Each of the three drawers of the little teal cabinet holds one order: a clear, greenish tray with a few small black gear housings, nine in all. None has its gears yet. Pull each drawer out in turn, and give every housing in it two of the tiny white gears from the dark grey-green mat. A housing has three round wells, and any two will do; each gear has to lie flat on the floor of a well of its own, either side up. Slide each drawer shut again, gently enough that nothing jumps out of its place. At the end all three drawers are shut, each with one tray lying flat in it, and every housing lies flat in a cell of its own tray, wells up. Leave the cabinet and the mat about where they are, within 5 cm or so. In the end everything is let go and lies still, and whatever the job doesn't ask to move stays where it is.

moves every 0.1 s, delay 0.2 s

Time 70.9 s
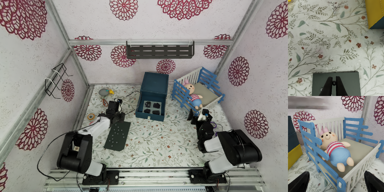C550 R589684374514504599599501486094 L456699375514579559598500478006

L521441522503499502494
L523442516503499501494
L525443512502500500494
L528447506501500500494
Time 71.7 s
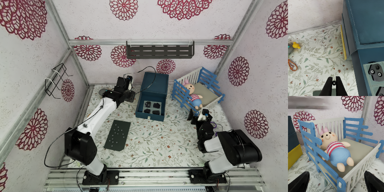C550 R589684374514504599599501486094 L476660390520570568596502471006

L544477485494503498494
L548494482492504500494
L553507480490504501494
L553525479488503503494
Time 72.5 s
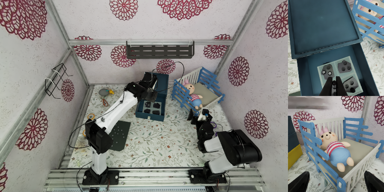C550 R589684374514504599599501486094 L510658381530579554589496456006

L508531504494497505494
L503524506496496505494
L501521505497497505494
L501512504499497503494
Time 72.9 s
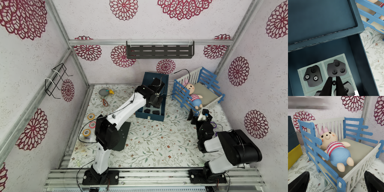C550 R589684374514504599599501486094 L516671380526585545589496455006

L500502503
L500498502
L501499502
L501499502501498501494
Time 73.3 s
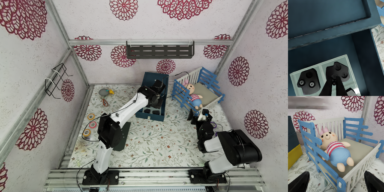C550 R589684374514504599599501486094 L516676380523587543590498456006

L501500502
L501500502
L502501502
L502501501
L502502501
L502504502500498502494
L502507502
L503507502
L502505502
L502503502
L502502501
L502502501
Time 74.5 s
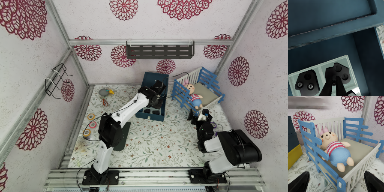C550 R589684374514504599599501486094 L517677380523588542590498456006

L502502501
L502502501
L502502501
L501502502
L501501502
L501499502
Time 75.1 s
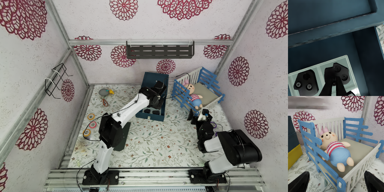C550 R589684374514504599599501486094 L517678380521588542590499457006

L501498501
L501498501
L501498501
L501498501
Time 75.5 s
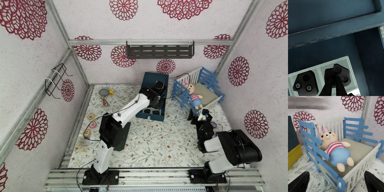C550 R589684374514504599599501486094 L517678380521588543591499457006

L500498501
L501498500
L501497500
L500497500
L500499500500501500514
L499501500499501500509
L499501499499501500506
hold
L499495499500500499500
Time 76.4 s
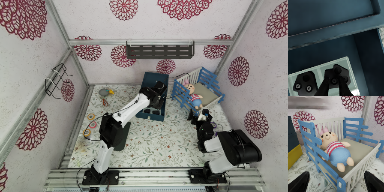C550 R589684374514504599599501486094 L517678381521588543591499457016

L498489498501500498500
L496474497504500496500
L494460495506500494500
L486441492510499491500
L478425491514499488500
L463427491516496489507
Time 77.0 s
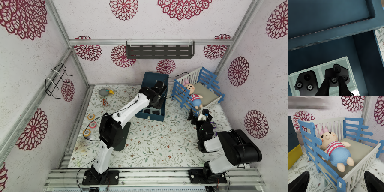C550 R589684374514504599599501486094 L517675380522587544590499457015

L452440493516494490507
L443464498514491494500
L441479501514490496500
L444490500513490498500
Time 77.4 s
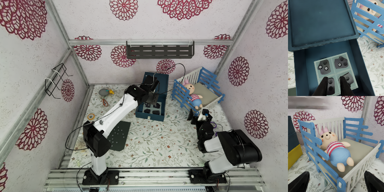C550 R589684374514504599599501486094 L505653377529575559592494462021

L446494499514491498500
L450498497514492499500
L452503496513492499500
L459513493511494500500
